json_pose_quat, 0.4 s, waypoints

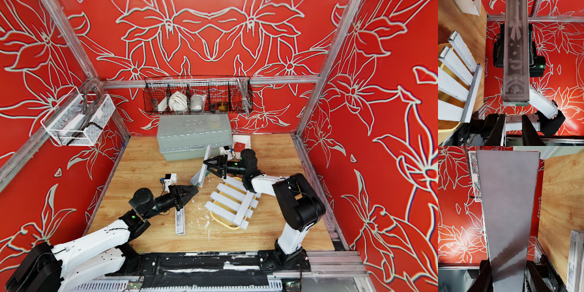R 328 -7 228, 17 98 -1, -3 -1 -100, 32. L 209 40 228, 42 -91 -4, 3 -3 100, 16. Camera -134 -63 859, 67 0 -74, -3 -100 -3
{"right": {"position": [0.328, -0.007, 0.228], "rotation": [0.701, -0.708, 0.071, -0.053], "gripper": 0.032}, "left": {"position": [0.209, 0.040, 0.228], "rotation": [0.677, 0.703, 0.161, 0.144], "gripper": 0.016}}

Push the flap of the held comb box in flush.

{"right": {"gripper": 0.025}, "left": {"position": [0.216, 0.029, 0.235], "rotation": [0.684, 0.695, 0.158, 0.155], "gripper": 0.015}}
